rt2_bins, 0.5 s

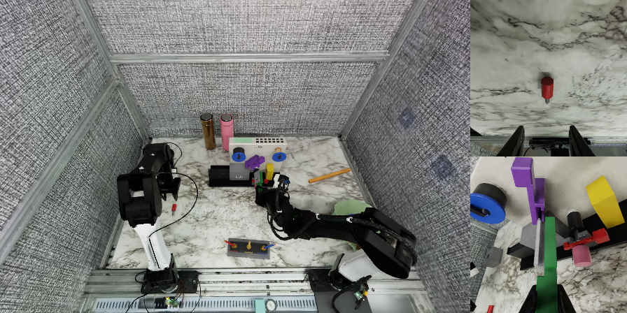R 317 -39 132, 86 33 -39, -2 -74 -67, 17. L 307 345 81, -30 0 -95, 0 -100 0, 43. Camera -118 64 887, 63 0 -78, -1 -100 -1

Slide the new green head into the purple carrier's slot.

0 132 128 128 128 128 128 255 128 128 128 128 128 128 136
